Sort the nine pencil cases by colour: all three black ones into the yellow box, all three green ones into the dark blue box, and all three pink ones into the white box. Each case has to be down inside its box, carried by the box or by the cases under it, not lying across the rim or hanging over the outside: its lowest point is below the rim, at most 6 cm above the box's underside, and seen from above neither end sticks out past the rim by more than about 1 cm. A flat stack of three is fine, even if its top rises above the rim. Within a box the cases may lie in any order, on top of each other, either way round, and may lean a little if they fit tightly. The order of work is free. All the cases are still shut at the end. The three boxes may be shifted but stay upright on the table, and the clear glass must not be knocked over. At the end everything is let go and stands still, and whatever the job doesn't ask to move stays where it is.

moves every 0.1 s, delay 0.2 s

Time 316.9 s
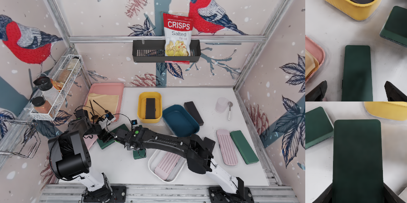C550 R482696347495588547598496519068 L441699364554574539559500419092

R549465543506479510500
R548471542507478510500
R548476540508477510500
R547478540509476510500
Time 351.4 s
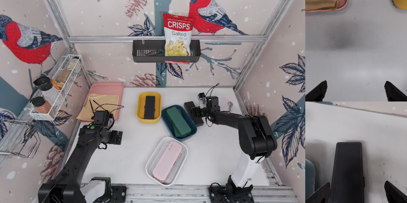C550 R575701405483568571597499524087 L445688345502594535600501492092

L501501494
L501501495
L501500496
L500500498
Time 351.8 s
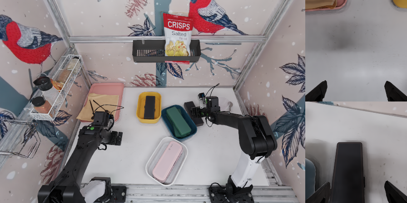C550 R575701405482568571597499525087 L445688344503594535600501491092

hold
hold
hold
hold
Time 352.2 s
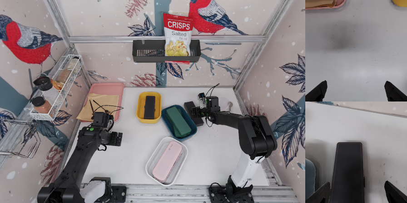C550 R575701405482568571597499525087 L445688343503594535600500491092

R500507501501501500500
R501515501
R501520500
R501525497
R501522496498502499500
R500516497498502499500
R493509497499503499500
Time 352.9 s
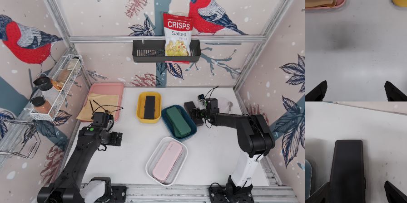C550 R575705405482567572597499525087 L445688343503594535600500491092

R487506495500503499500
R482506494
R478506492499501500500
R484506493
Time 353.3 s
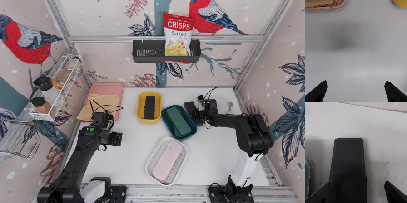C550 R574706405484567572597498523087 L445688343503594535600500491092

R488506494
R499507496498499501500
R507509499498497501500
R506512500500498501500
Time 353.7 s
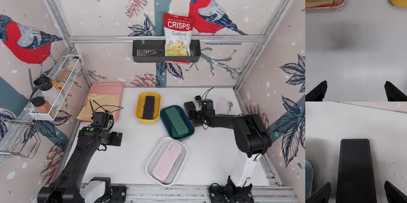C550 R571706404485567573597498522086 L445688343503594535600500491092

R503515501
R499525499
R498532497
R498530494498499499500
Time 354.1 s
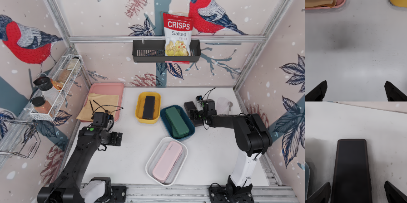C550 R572707405484566573597499523086 L445688343503594535600500491092

R498524493497499499500
R498512496
R498508497
R498508497499499499494
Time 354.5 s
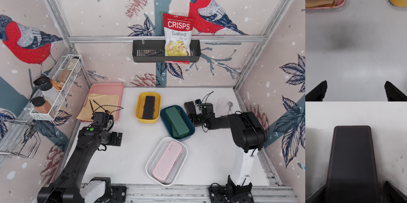C550 R572714404483568572597499523086 L445688343503594535600500491092

R499509496498499499494
R499509496498499499488
R499509496498499499491
R499509496498499499495
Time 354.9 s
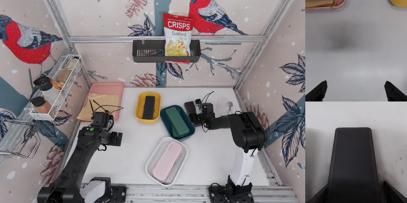C550 R572714404483567572597499524079 L445688343503594535600500491092

R500507496
R500507496
R501507495
R501507495497500499494
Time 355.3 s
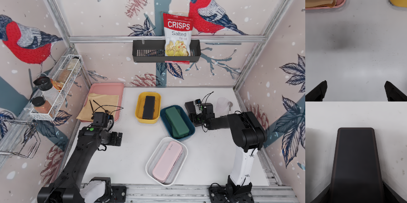C550 R572714404483567572597498524073 L445688343503594535600500491092

R501507496497500499494
R501507496497500499488
R502507496497501499488
R502507496497501500494
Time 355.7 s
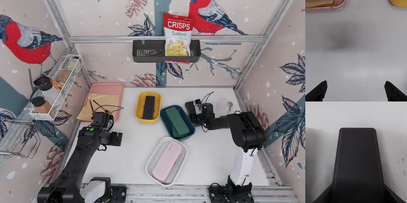C550 R572714404482567573597499525069 L445688343503594535600500491092

R502506496497501500494
R502496496495500499494
R502487496493500499504
R501471496489498498500
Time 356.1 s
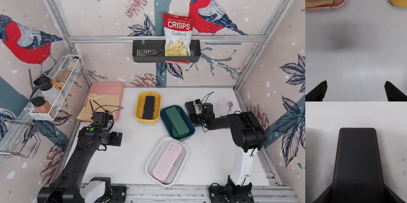C550 R572714405482567572597499525068 L445688343503594535600500491092

R500456495486497498500
R492440502486497497500
R485427511488498497500
R466414527498501498500
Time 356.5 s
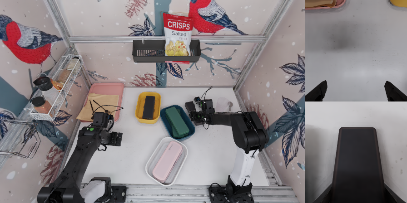C550 R572711404484577562597499526068 L445688343503594535600500491092

R450411535506503499500
R430436528510506501500
R422460519510509502500
R421479509510512503500
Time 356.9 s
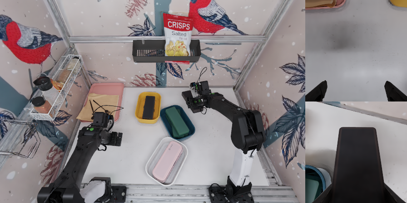C550 R561688413486579560596497527068 L445688343503594535600500491092

R421482508513513504500
R424480507515514505500
R425478506516515506500
R425479506516515507500
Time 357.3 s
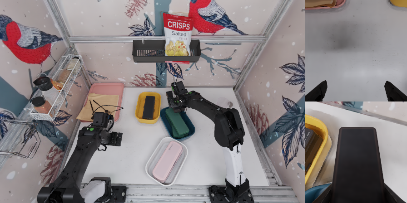C550 R533692412491579560597493525068 L445688343503594535600500491092

R425482504515514508500
R438483504513511508500
R452483505510508508500
R470478509509506509500
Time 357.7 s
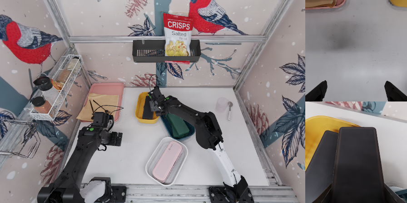C550 R507696410495575566598491518068 L445688343503594535600500491092

R477475511508504509500
R487474511508504508500
R491473510508503508500
R496473509507503507500
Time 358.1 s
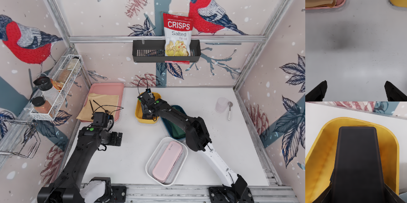C550 R496699410495573569599493515068 L445688343503594535600500491092

R496473509507503507500
R496473508507503507500
R495472508507503507500
R496473508507503506500
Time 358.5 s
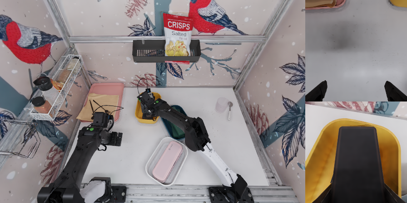C550 R496699411495572569599494514068 L445688343503594535600500491092

R495474508507502506500
R495475507506501505500
R495477506505500505500
R497479504504500504500
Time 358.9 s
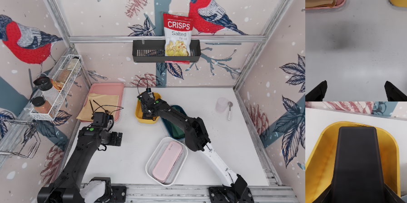C550 R496698411495571570599495512068 L445688343503594535600500491092

R498484502503500503500
R499487501
R500492500
R500498499
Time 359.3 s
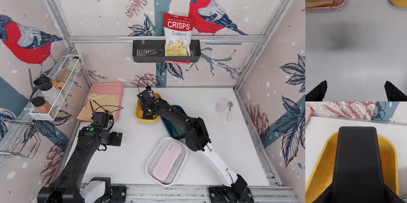C550 R495694413493568573599498512068 L445688343503594535600500491092

R500503499
R501505499
R501504499
R501504499
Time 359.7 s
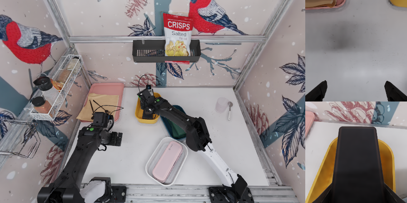C550 R495691413492567574599499511068 L445688343503594535600500491092

R501504499
R501504499
R501504499
R501504499
R501504499
R501507496498503498500
R501510493498505497500
R496512494499506499500
R489522496499506500500
R488534496499504500500
R491543497498502499500
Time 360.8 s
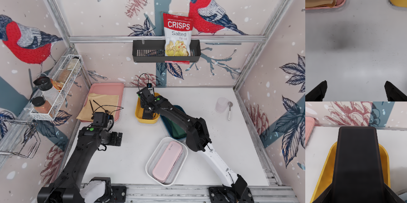C550 R495687413494565576600501507068 L445688343503594535600500491092

R499547495497501496500
R500535497498500498500
R498518499500500500525
R497504500501500501525
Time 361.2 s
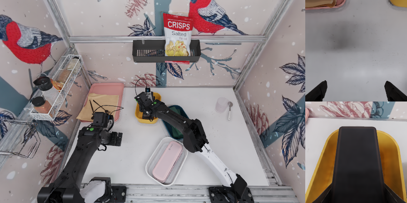C550 R493698411497568573600499505068 L445688343503594535600500491092

R498502499500500500515
R498502499
R499490498500499499500
R499479498500499498500
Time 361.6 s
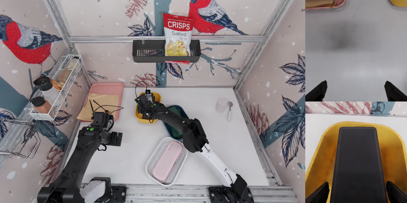C550 R493701411497568573600499505092 L445688343503594535600500491092

R496470496503498499500
R493469493505497500500
R493481482506495499500
R490480476508493500500
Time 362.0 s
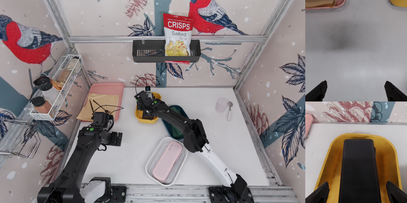C550 R493692412496565576600501505092 L445688343503594535600500491092

R491474466510491502500
R491465462513490505500
R503468452510491505500
R512473447507491504500
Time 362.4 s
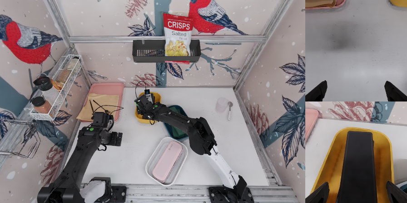C550 R494689401493564577599497512092 L445688343503594535600500491092

R534485446499494502500
R552495446493497499500
R565503451488499498500
R569509453484500497500
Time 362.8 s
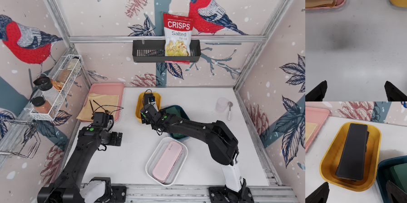C550 R502682382486561578598498520092 L445688343503594535600500491092

R573516457481501496500
R577520460479501495500
R578524460478501495500
R577524459477500496500
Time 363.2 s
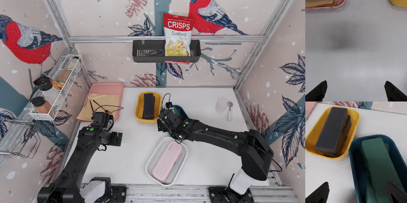C550 R526680368488569571598498518092 L445688343503594535600500491092

R576523459477500496500
R575522459476498497500
R574522460477497497500
R572522460476496498500
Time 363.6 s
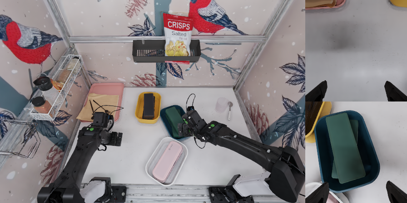C550 R553682358493580559599500511092 L445688343503594535600500491092

R568521463478496498500
R564519466479496499500
R552517471482496499500
R540515476485496499500
